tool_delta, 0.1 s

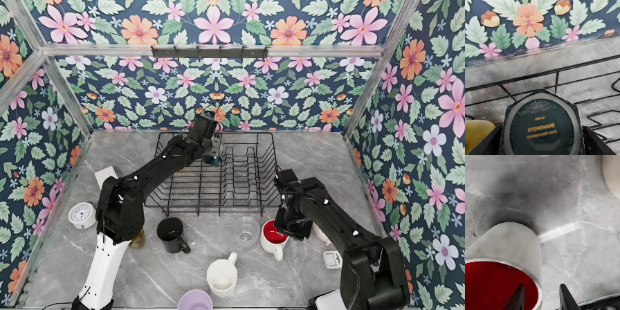R 182 810 343, 3 100 -2, 93 -4 -37, 33. L -77 754 674, 15 67 73, 97 2 -22, 76. Camera 900, 1 78 63, 100 -1 0

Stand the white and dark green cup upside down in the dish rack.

R505495514502502500501 L508500491498509498459
